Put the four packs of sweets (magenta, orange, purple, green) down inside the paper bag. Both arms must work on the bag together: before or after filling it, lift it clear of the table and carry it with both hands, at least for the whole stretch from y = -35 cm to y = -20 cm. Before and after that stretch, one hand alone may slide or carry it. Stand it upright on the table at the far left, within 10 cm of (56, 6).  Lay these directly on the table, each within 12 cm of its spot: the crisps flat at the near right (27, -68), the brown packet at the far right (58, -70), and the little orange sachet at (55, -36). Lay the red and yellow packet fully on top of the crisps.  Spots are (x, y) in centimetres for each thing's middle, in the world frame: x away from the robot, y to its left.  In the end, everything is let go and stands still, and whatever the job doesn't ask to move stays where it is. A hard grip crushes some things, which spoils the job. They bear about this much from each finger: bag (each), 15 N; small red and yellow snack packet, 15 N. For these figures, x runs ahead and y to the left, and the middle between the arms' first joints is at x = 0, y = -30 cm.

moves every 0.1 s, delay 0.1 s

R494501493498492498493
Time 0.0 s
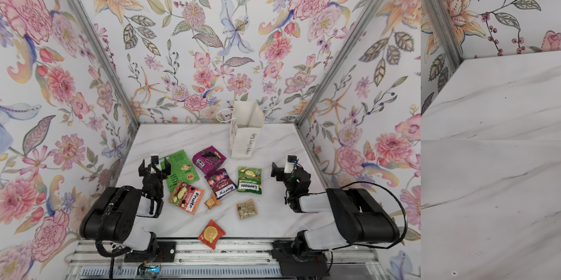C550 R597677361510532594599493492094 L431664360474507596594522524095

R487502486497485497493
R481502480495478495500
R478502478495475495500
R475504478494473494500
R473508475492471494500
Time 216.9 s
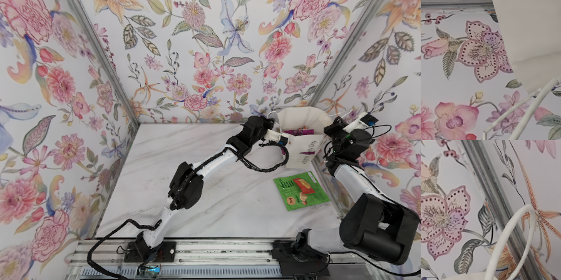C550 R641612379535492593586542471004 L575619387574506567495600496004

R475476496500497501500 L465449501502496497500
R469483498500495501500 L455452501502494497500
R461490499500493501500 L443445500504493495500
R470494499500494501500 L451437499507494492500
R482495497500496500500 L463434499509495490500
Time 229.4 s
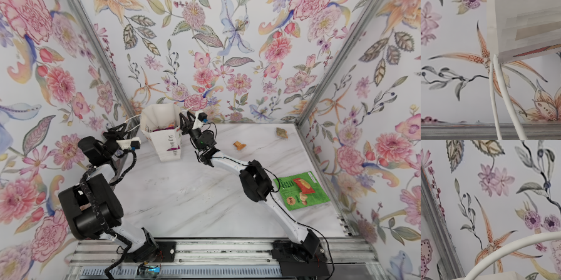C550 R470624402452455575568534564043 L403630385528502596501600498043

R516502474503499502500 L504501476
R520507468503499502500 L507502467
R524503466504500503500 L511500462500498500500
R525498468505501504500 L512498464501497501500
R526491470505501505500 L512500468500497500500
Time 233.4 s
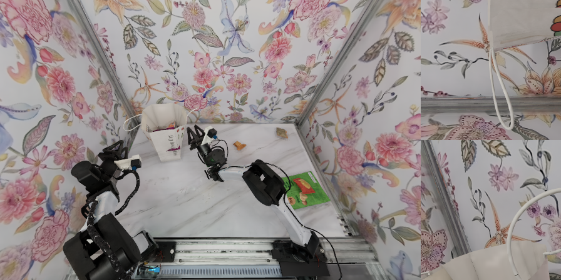C550 R479631385451452573567533567043 L408630359517502598501600498043

hold
hold
hold
hold
hold
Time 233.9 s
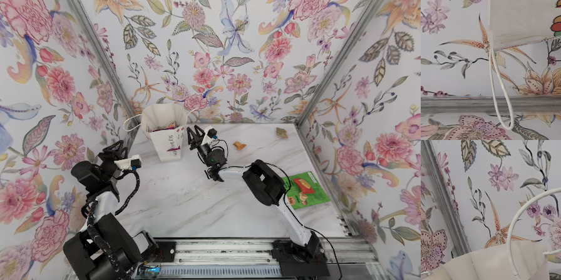C550 R479631385451452573567533567043 L408630359517502598501600498043

done
